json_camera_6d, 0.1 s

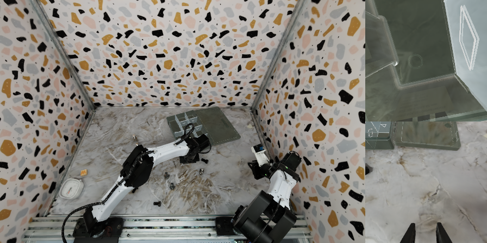R 338 205 829, -25 -7 97, 94 -26 23, 25. L 29 215 956, -5 43 90, 99 -9 10, 25. Camera 883, 1 -65 -76
{"right": {"position": [0.338, 0.205, 0.829], "rotation": [-0.235, -0.963, -0.128, 0.938, -0.260, 0.228], "gripper": 0.025}, "left": {"position": [0.029, 0.215, 0.956], "rotation": [-0.127, -0.897, 0.423, 0.991, -0.093, 0.100], "gripper": 0.025}}

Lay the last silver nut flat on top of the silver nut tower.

{"right": {"position": [0.338, 0.205, 0.829], "rotation": [-0.237, -0.963, -0.130, 0.938, -0.261, 0.226], "gripper": 0.025}, "left": {"position": [0.029, 0.215, 0.956], "rotation": [-0.127, -0.898, 0.422, 0.991, -0.094, 0.099], "gripper": 0.021}}
